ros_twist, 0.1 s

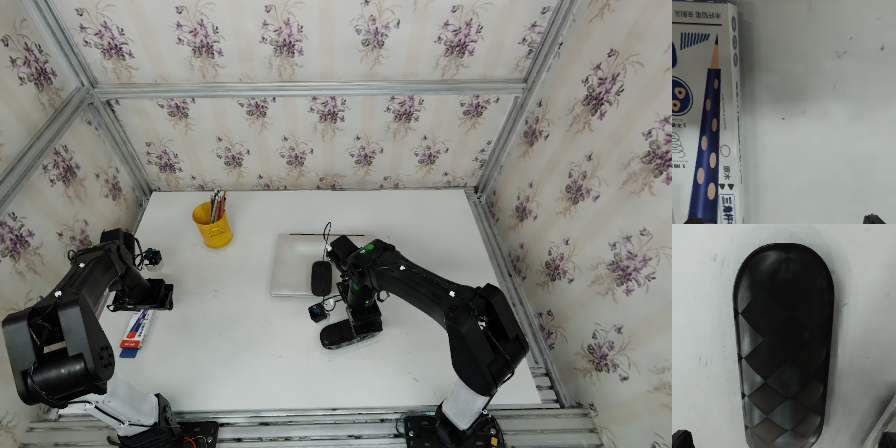R 234 -104 89, -2 8 -100, 96 28 0, 87. L 285 395 68, 8 -1 -100, -1 -100 0, 71. Camera -130 -41 876, 64 -2 -77, -3 -100 1

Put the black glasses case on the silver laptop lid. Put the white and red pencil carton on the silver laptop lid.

right_twist: {linear: {x: 0.000, y: 0.000, z: 0.000}, angular: {x: 0.00, y: 0.00, z: 0.00}}
right_gripper: {position: 0.088}
left_twist: {linear: {x: -0.010, y: 0.054, z: -0.007}, angular: {x: 0.02, y: -0.02, z: -0.03}}
left_gripper: {position: 0.070}
